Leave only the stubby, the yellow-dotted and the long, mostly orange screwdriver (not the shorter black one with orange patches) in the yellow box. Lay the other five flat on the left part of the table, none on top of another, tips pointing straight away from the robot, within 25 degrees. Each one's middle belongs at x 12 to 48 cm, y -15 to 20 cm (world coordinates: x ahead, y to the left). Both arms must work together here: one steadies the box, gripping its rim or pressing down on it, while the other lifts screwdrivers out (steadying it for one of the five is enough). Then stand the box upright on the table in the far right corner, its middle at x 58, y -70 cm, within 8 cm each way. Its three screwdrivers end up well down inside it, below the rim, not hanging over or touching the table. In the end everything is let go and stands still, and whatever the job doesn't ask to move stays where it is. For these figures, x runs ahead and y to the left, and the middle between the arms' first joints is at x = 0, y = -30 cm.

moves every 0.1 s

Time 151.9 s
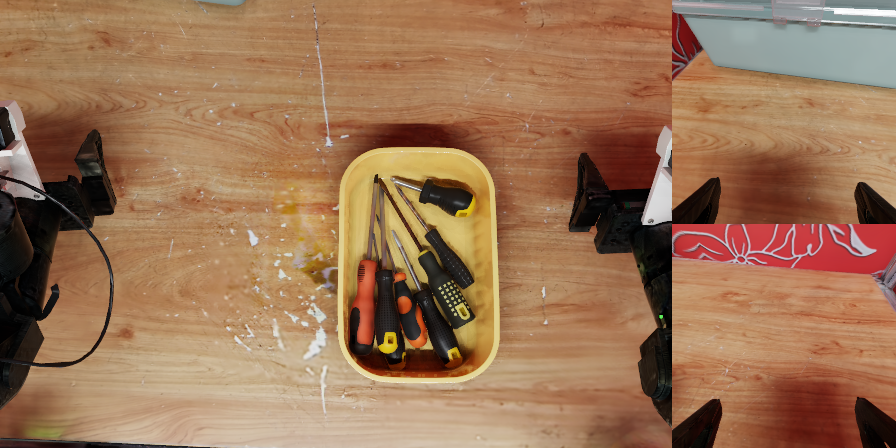C581 R579670295502542591600492502093 L426672302492546588600502508094

L510497498497499499494
L521494496495497497494
L532488495493495495489
L534483495492491494492
L532485492489488494489
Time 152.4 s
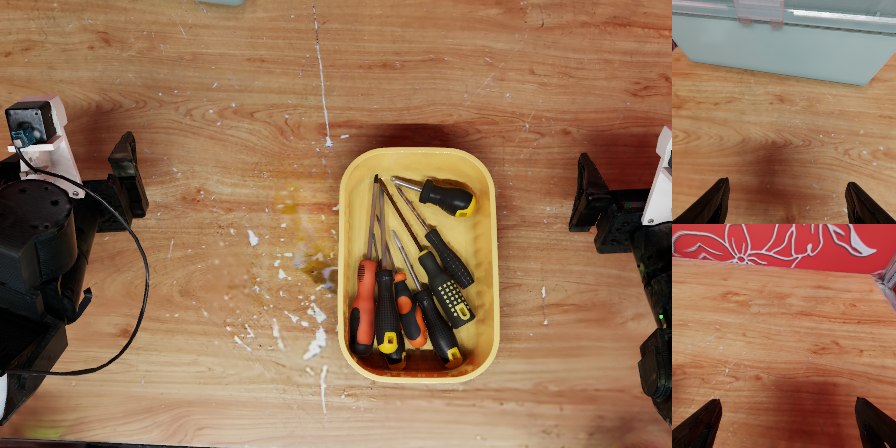C581 R579670295502542591600492502093 L438669301496551586600499505081

L529491488486487495493
L527495485485486495489
L526497483485486496492
L527500483485486496489
L527502483484486497493
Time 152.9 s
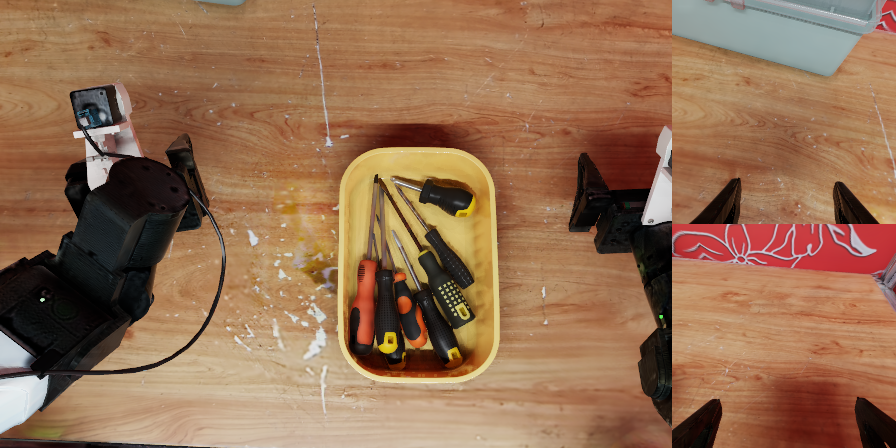C581 R579670295502542591600492502093 L457664297495564576599491514062

L527501483485486497490
L528499484486486497494
L528500484486486497491
L528500484486486498494
L528501484486487498492
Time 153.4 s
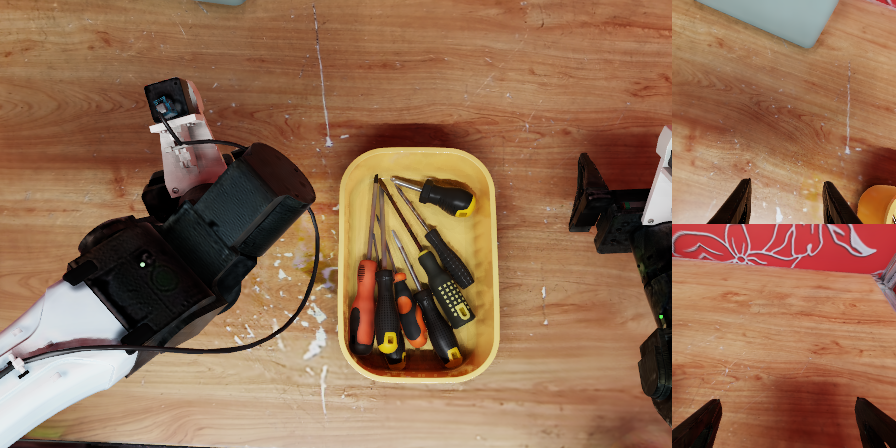C581 R579670295502542591600492502093 L473662293493575565596488525049

L529502483486488498495
L530503482486489497492
L532505481485489497495
L532506481485490497493
L533507481485490497495
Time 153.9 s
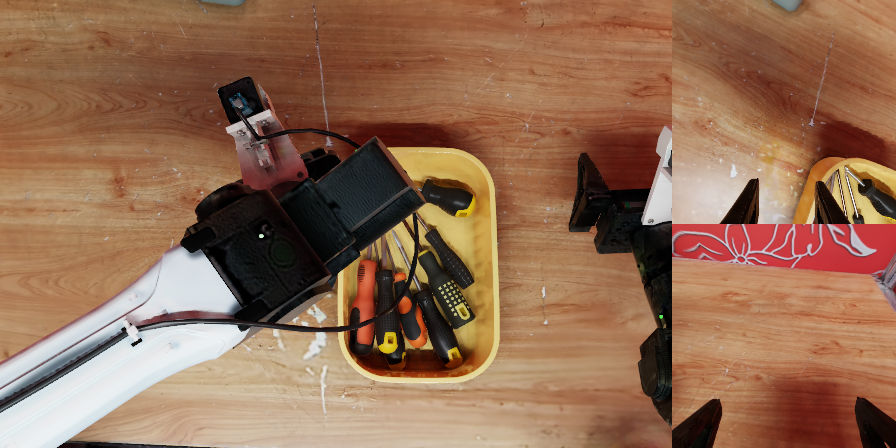C581 R579670295502542591600492502093 L492661289493585553592485537037

L532507480485490498493
L533507480484491498500
L533507480484491498494
L532508479484491498500
L531509479484491499494
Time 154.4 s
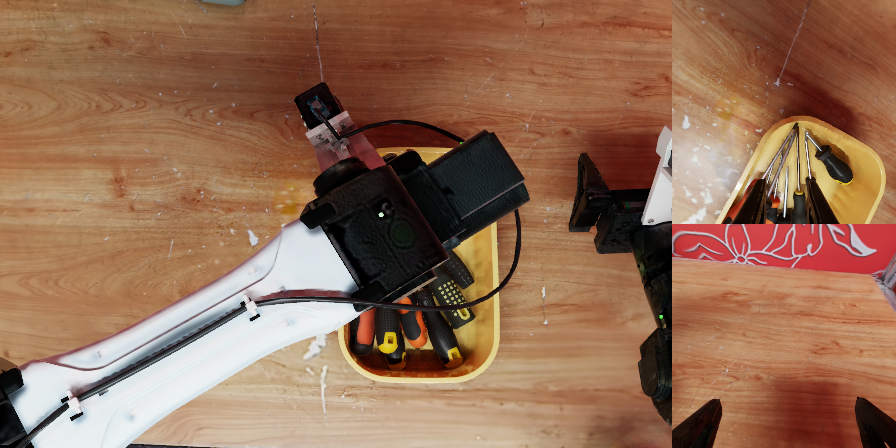C581 R579670295502542591600492502093 L509662286497591541587483545028

L528509479484492500500
L517509481487493501500
L510509482488494503500
L506508483489495503500
L509506486490495503500
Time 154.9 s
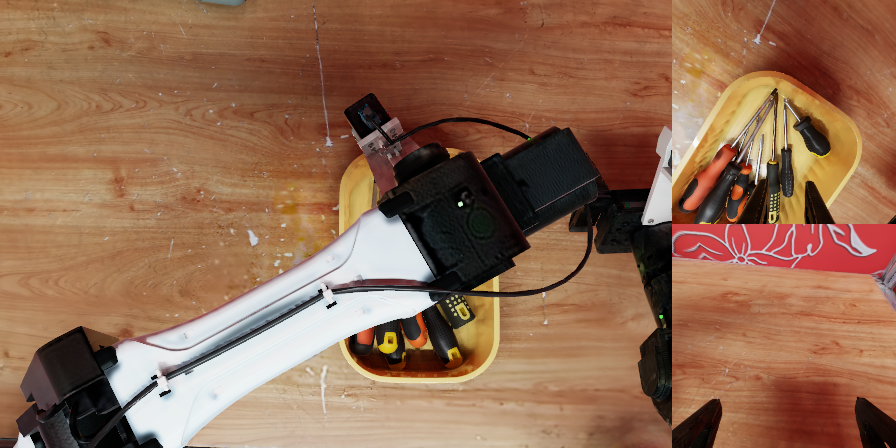C581 R579670295502542591600492502093 L522663282500595530583483553024

L506507486491496503500
L503507486491497504500
L499508486492497505494
L499508488493497505494
L499508488493497505500
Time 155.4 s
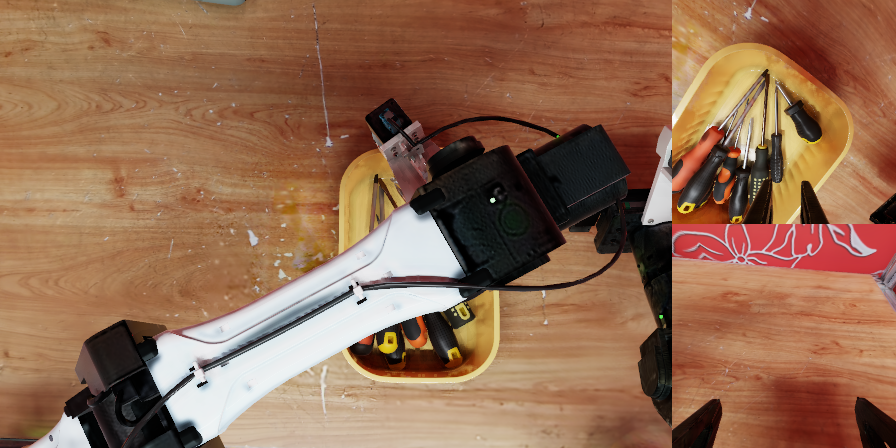C581 R579670295502542591600492502093 L527664280501597525581484556019

L499508488493498505500
L498508489493498504500
L494508489494498505500
L492507490495499506500
L492507491496499506500
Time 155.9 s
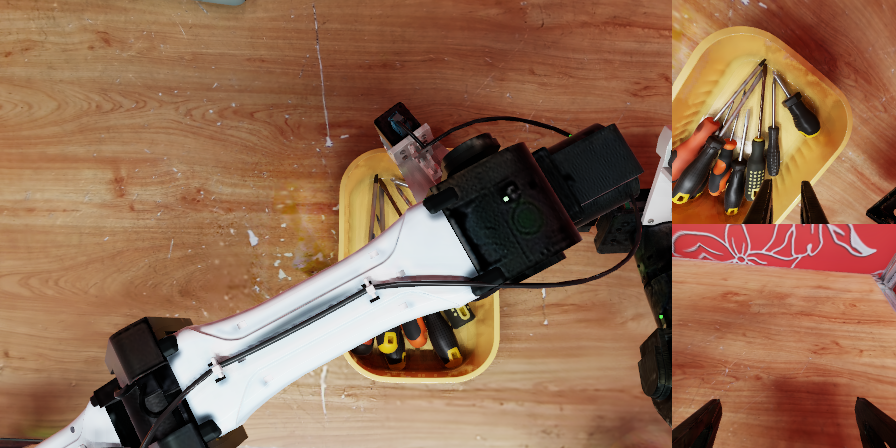C581 R579670295502542591600492502093 L529664279502597522580485558019

L492507492496499505500
L491508492496499505500
L491508492496499505500
L492507493496500505500
L494506494497500504500
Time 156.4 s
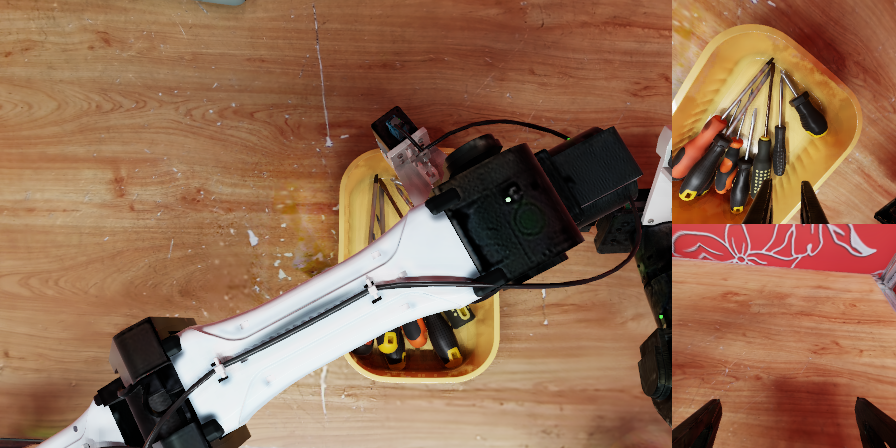C581 R579670295502542591600492502093 L528665278498598520580489559019

L496505496498500503500
hold
L501498500
L501498501
L502498502
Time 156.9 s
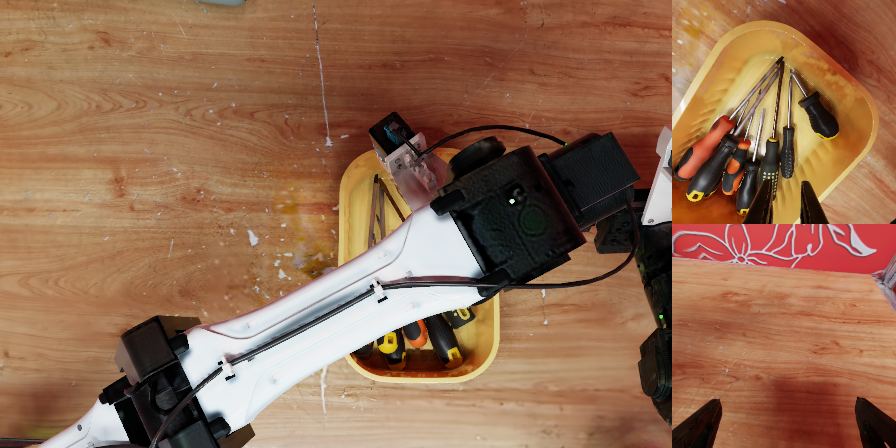C581 R579670295502542591600492502093 L527666277496598518581492559019

L502498502
L501499501
hold
hold
hold
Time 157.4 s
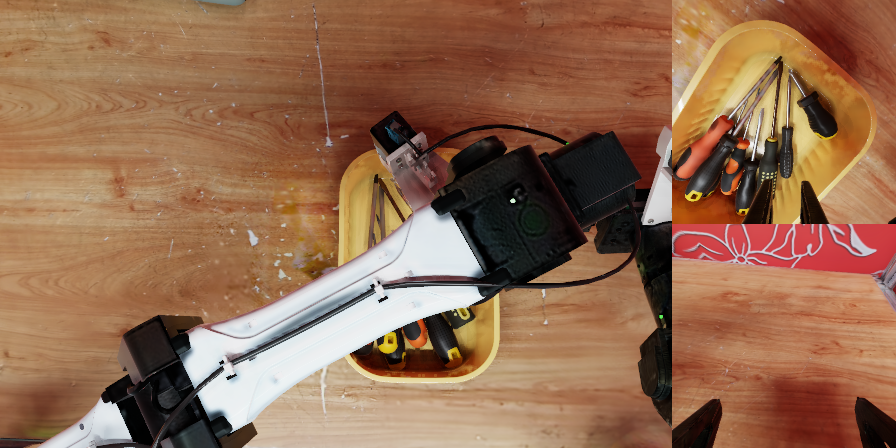C581 R579670295502542591600492502093 L527666277496598518580492559019

hold
L501498501
L501497501
L501497501
L501497501
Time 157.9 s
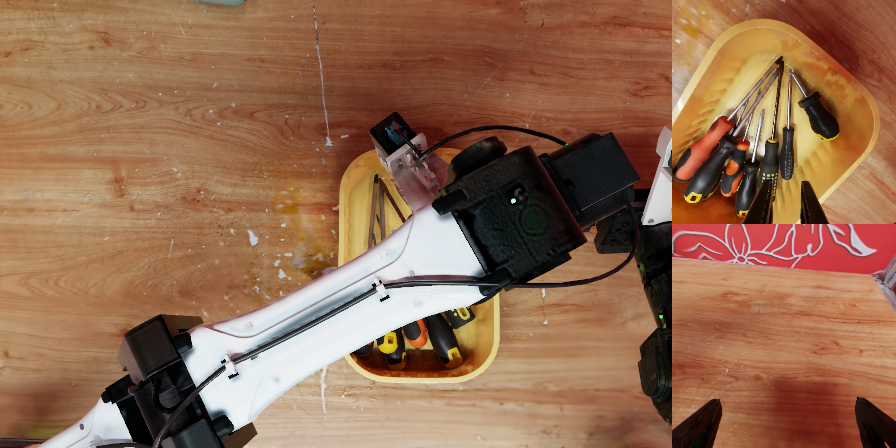C581 R579670295502542591600492502093 L527667277496598518581492559019

L501496501
L501495501
L500495501
L500496500
L500497500
L500497500
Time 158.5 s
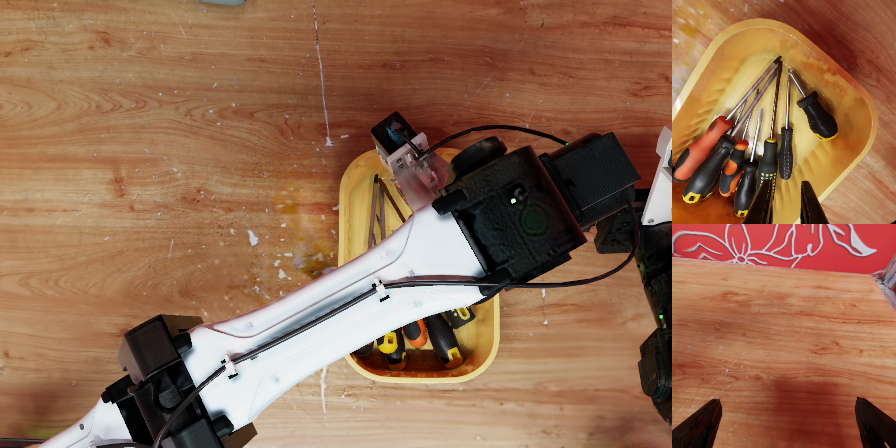C581 R579670295502542591600492502093 L527666277497598519580492559019

L500506501
L501516501
L502527502500501501500
L506530504
L508530506501502498504
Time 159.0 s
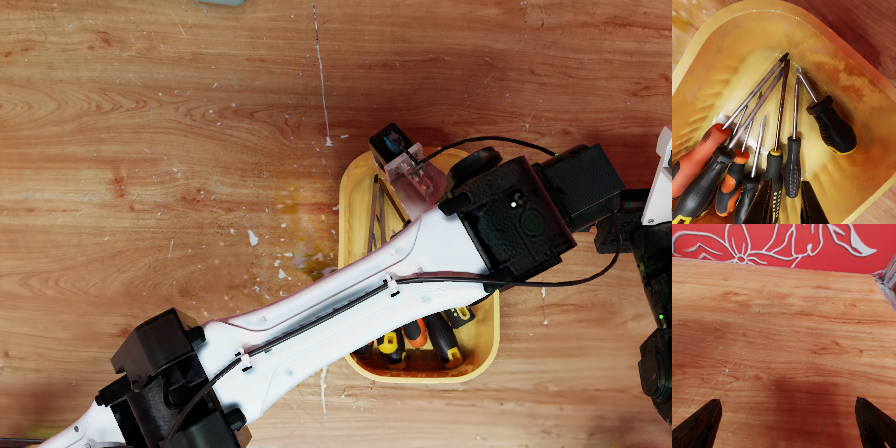C581 R579670295502542591600492502093 L526674277493598517581495559019

L508530506501502498500
L509526506501502497500
L508526505501502498500
L506526503
L504526502
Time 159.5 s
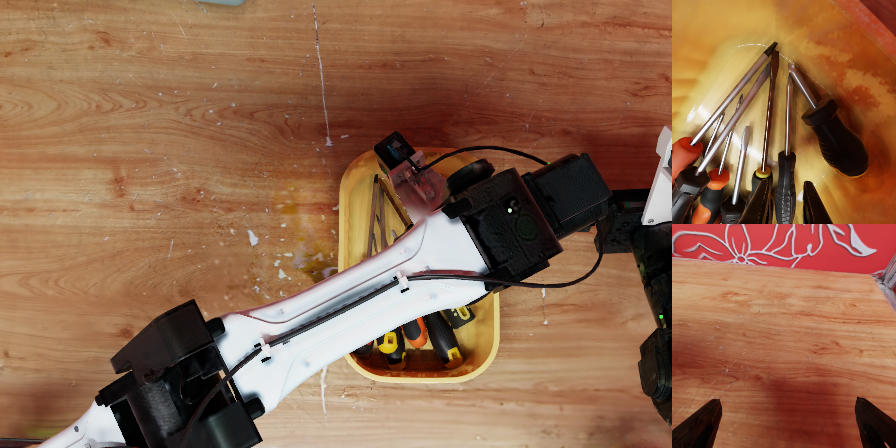C581 R579670295502542591600492502093 L529683278496598518581493558022

L503525502
L503524502
L502521501
L500522500
L498522499498502503500
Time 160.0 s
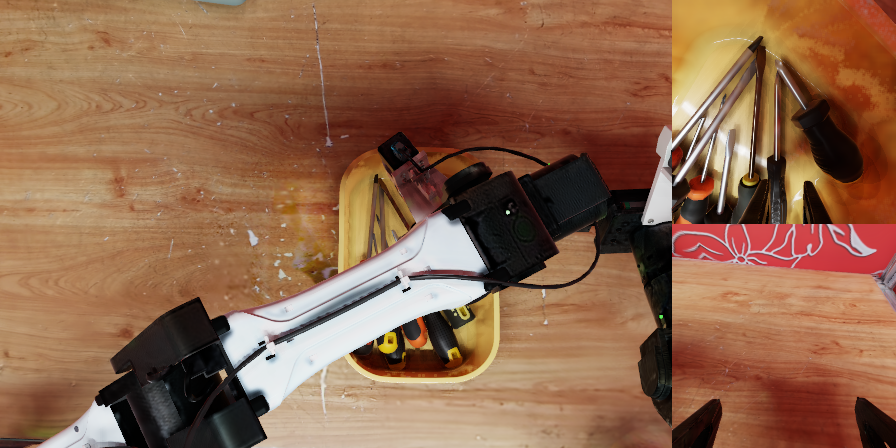C581 R579670295502542591600492502093 L530684279498598520581490558022

L497522499498502503500
L497522498498502503500
L496521498498502504500
L497519498498501503500
L497518498498501503500
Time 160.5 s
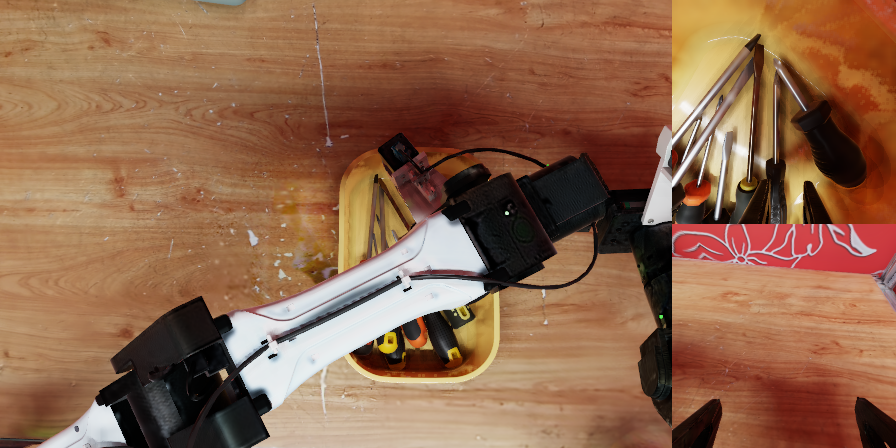C581 R579670295502542591600492502093 L531686279498598520581490558022

L497518498498501503478
L497515498498501503478
L499511499499501502492
L499511499
L500511499
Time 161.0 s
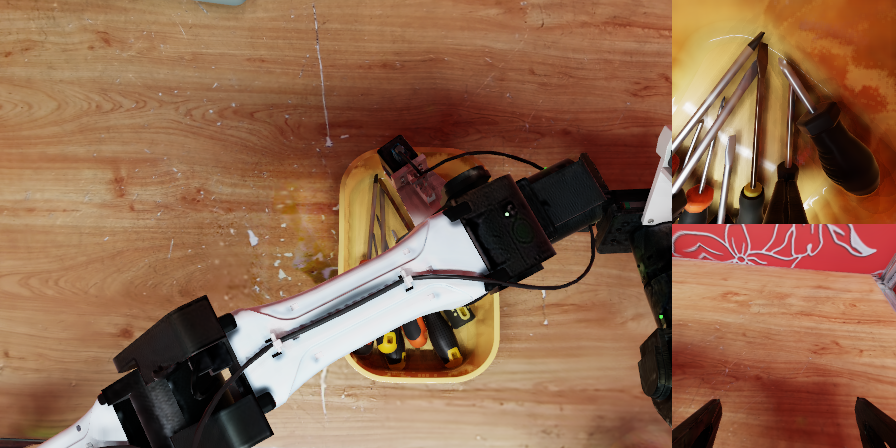C581 R579670295502542591600492502093 L530687278497598519582492557000

L499511500
L497497498
L497484498
L497470497
L496456497
L494443496
L492435495
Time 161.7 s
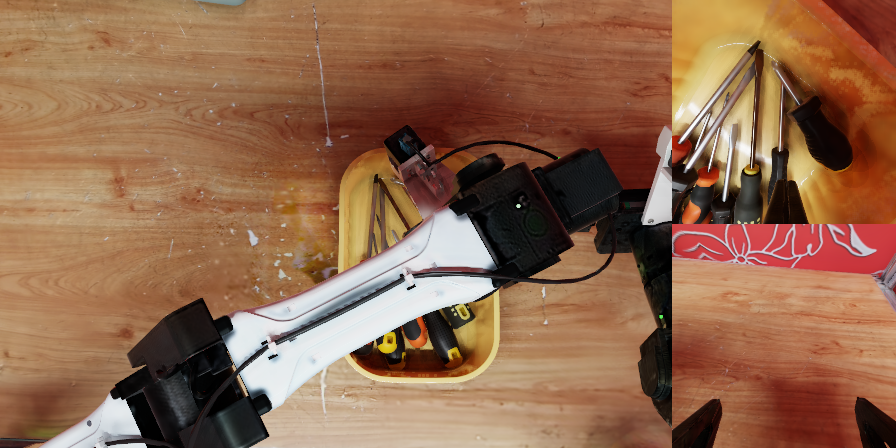C581 R579670295502542591600492502093 L531681279496598519582492557000

L490450494
L487469492498500503500
L485485491497500505500
L488489493498499503500
L492485496
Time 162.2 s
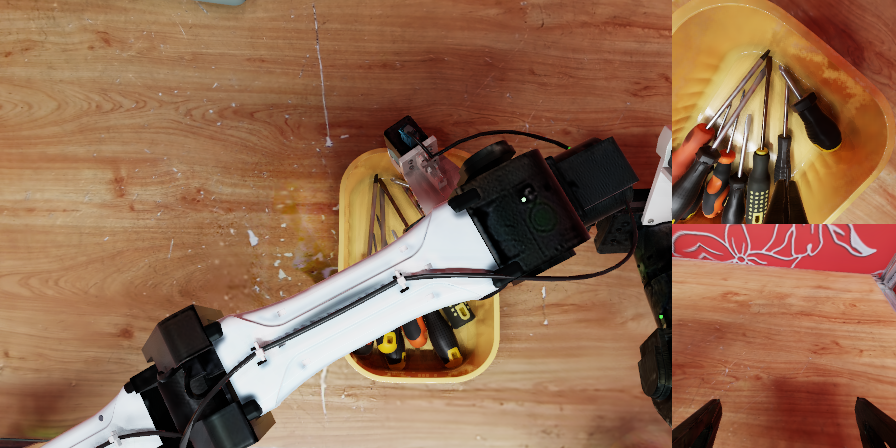C581 R579670295502542591600492502093 L529674278494598518582495557000

L494480497
L497478498
L498477499502500497500
L500479500502500497500
L501484501502500497500
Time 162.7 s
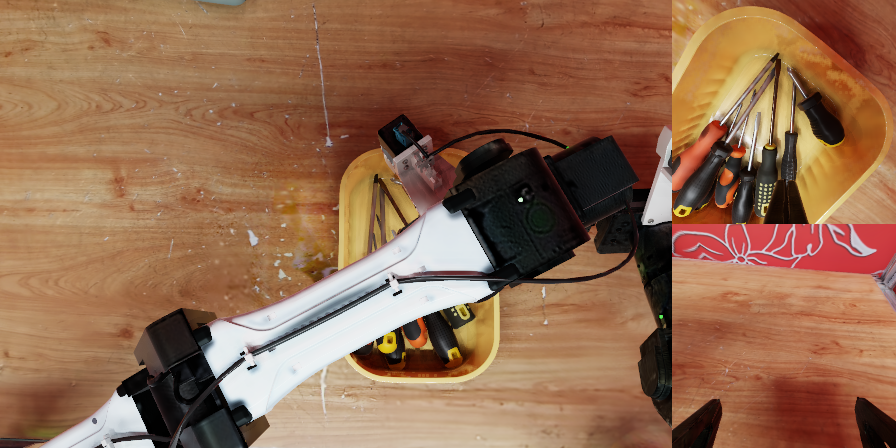C581 R579670295502542591600492502093 L528671278494598517582495557000

L501493501
hold
L500504500
L502505501
L502504502
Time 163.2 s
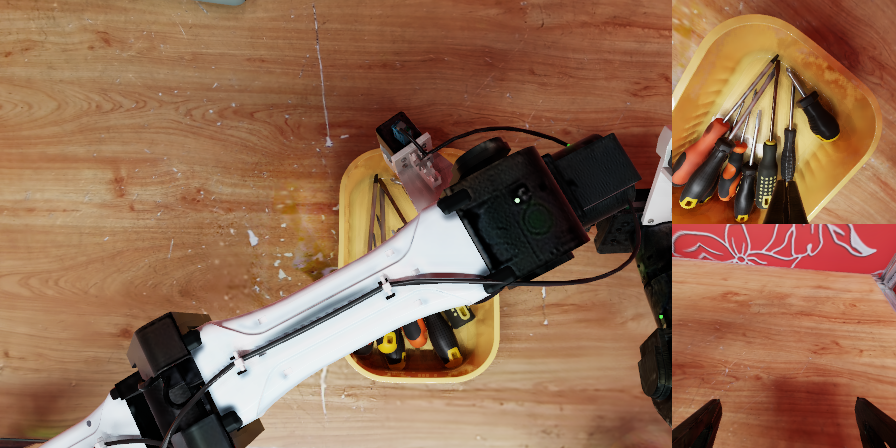C581 R579670295502542591600492502093 L528668278496598518582493557000

L502503502
L501503501
L501503500
L501503501
L500503500
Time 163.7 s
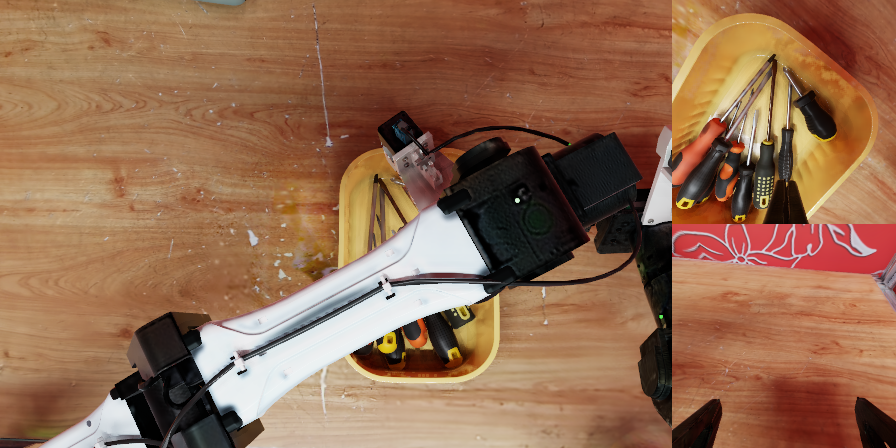C581 R579670295502542591600492502093 L528668278496598519582492557000

L500503500
L500516501499499501514
L501528502499500501513
L501539503499500501525
L506531504501500498515
L510515507503500494508
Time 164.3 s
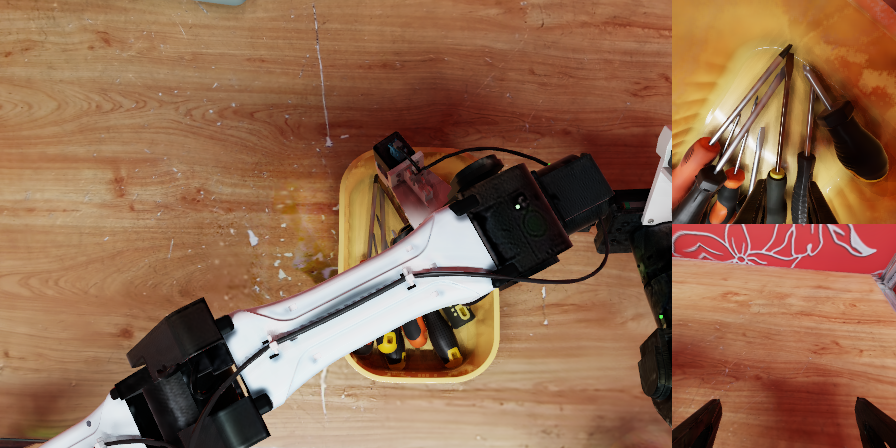C581 R579670295502542591600492502093 L527683277490598515582500557027

L512507508503500493500
L509505506503500494500
L507502505502500495500
L504503503501500497500
L504503503501500497500
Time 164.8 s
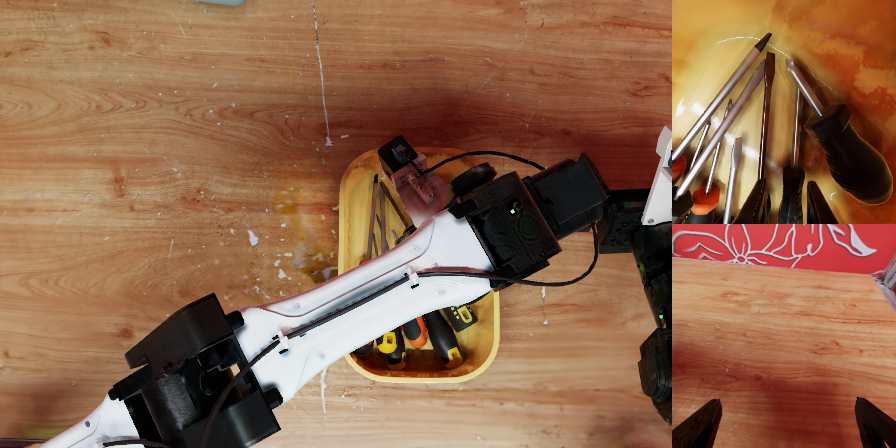C581 R579670295502542591600492502093 L529688278494598517582495557027

L503504502
L501504501
L501503501
L502506501
L502506501
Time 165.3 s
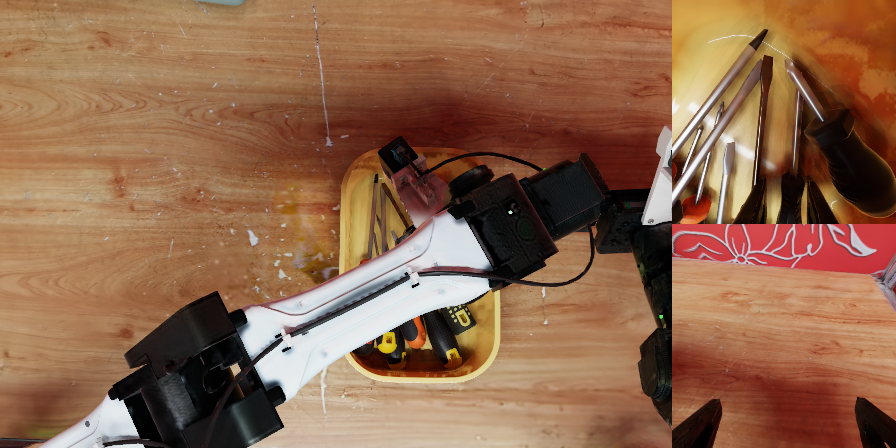C581 R579670295502542591600492502093 L529689278494598518582495557027

L503506501
L503505501
L503505501
L503506501
L503506501
L503506501
L503506501
L502506501
L501506500
L500506500
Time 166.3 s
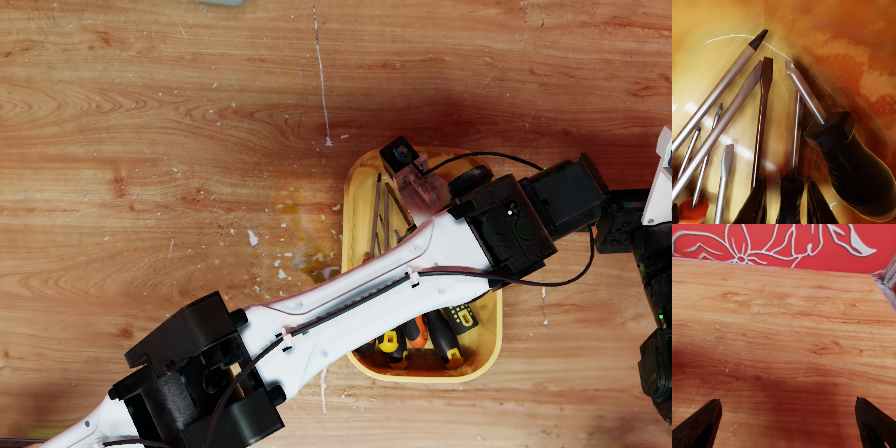C581 R579670295502542591600492502093 L530690279495598518582493557027

L499505499
L498504499
L498504499
L498504499
L498504499
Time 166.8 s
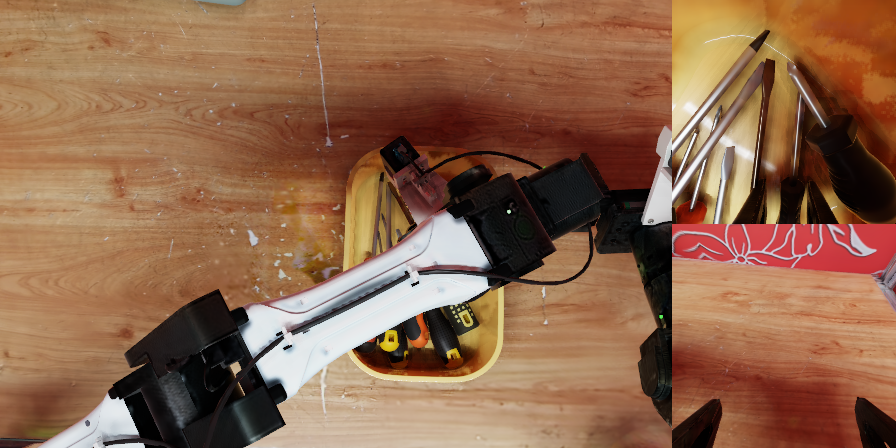C581 R579670295502542591600492502093 L530690279496598518582493557027

L499503499
L499502499
L499502499
L499502499
L499502498
L499502498
L499502498
L499502499
L499502499
L499502499
L499502499
L499501499500500501473
L499502499500500501473
L500501500500499500486
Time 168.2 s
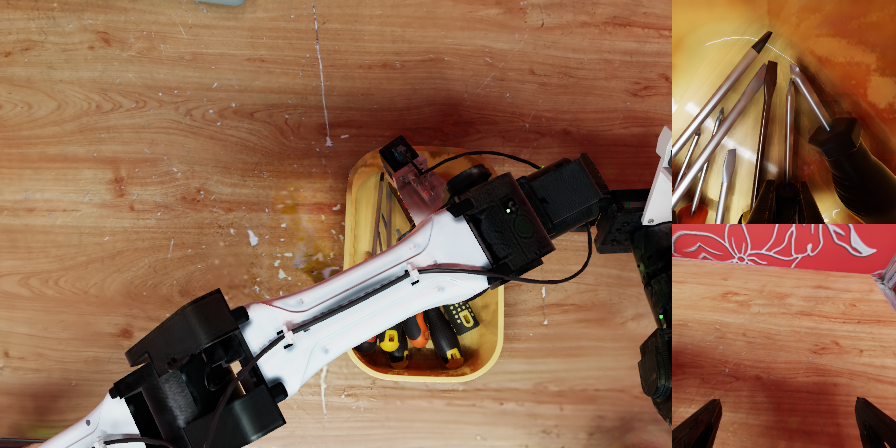C581 R579670295502542591600492502093 L530690279495598518582493557015

L499501501500499500486
L499501501500499500486
L500496497496500497490
L500492494492500494490
L500484490490501492490
L500475487489501490490
L498466486493502493490
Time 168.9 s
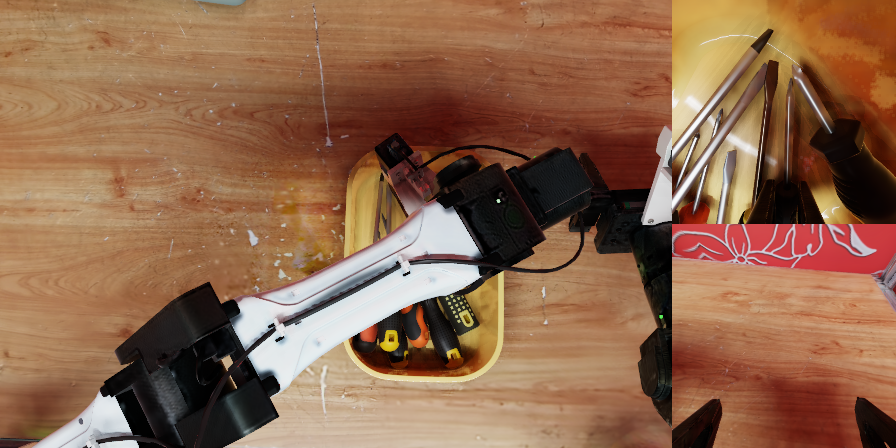C581 R579670295502542591600492502093 L530690279499599513582493557015

L497457485496503496490
L497448487500503498490
L495439490503503499490
L495430492506504499490
L495425493508504499490
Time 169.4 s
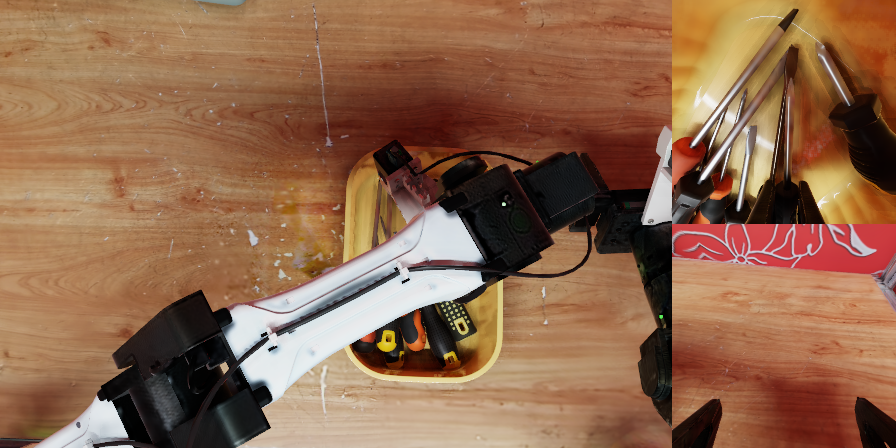C581 R579670295502542591600492502093 L528686274496600508583498555015

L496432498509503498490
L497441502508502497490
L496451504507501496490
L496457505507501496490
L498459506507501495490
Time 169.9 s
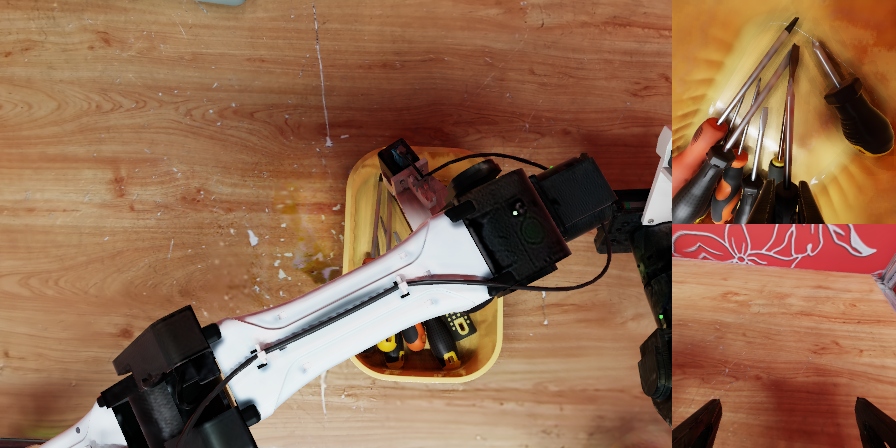C581 R579670295502542591600492502093 L528680273495599510584499554015

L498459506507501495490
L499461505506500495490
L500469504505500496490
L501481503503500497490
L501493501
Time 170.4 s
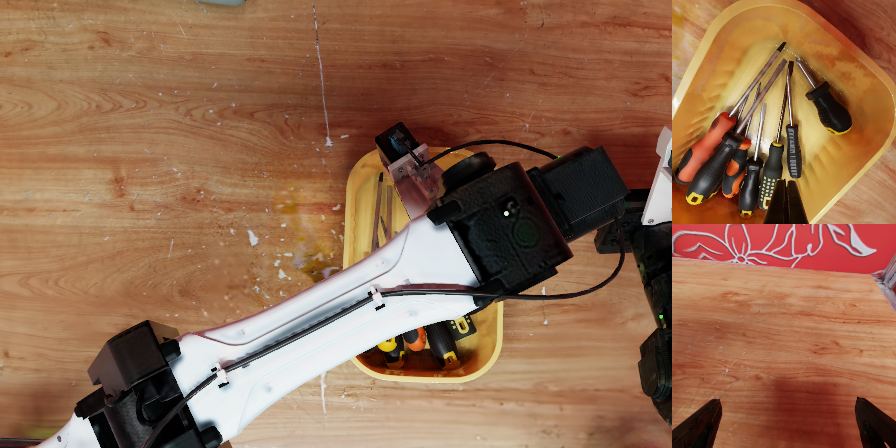C581 R579670295502542591600492502093 L528669274500599516584492553000

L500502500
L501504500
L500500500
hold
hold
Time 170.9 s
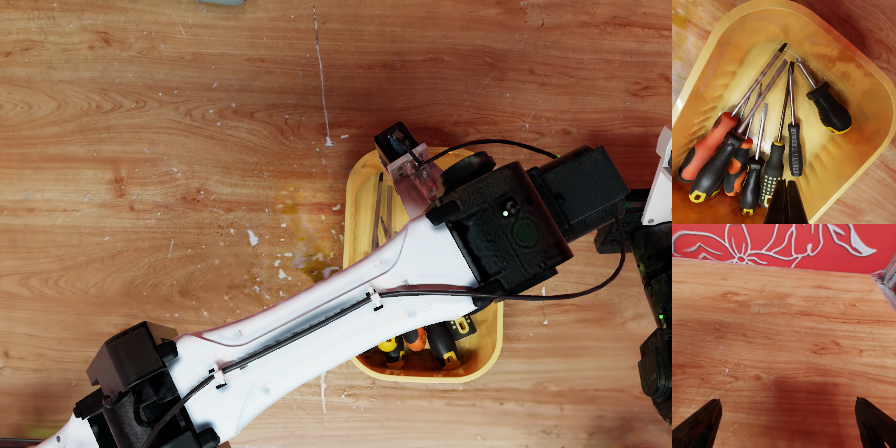C581 R579670295502542591600492502093 L527668274499599516584492553000

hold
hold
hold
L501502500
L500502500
